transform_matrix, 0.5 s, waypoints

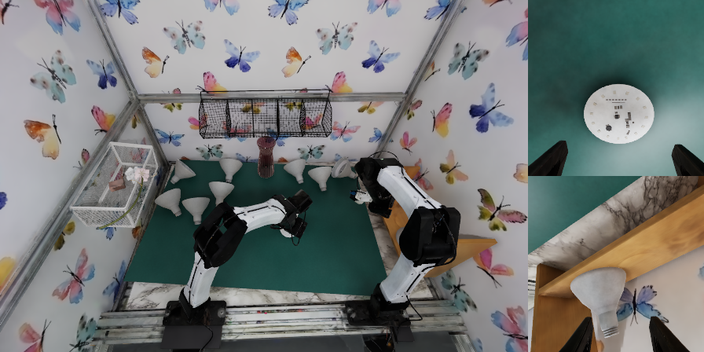R 309 -388 184, -6 -59 -80, 84 -46 28, 51. L 306 -26 65, 29 -16 -94, -51 -86 -1, 92. Camera -149 81 885, 66 0 -75, 0 -100 1
right matrix: 0.535 0.843 -0.060 0.309 0.659 -0.461 -0.595 -0.388 -0.529 0.278 -0.802 0.184; gripper: 0.051
left matrix: 0.806 -0.513 0.294 0.306 -0.486 -0.858 -0.164 -0.026 0.336 -0.011 -0.942 0.065; gripper: 0.092

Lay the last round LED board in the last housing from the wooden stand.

right matrix: 0.199 0.964 -0.177 0.256 0.523 -0.257 -0.813 -0.446 -0.829 0.069 -0.555 0.209; gripper: 0.052
left matrix: 0.806 -0.513 0.295 0.306 -0.486 -0.858 -0.163 -0.027 0.337 -0.012 -0.941 0.065
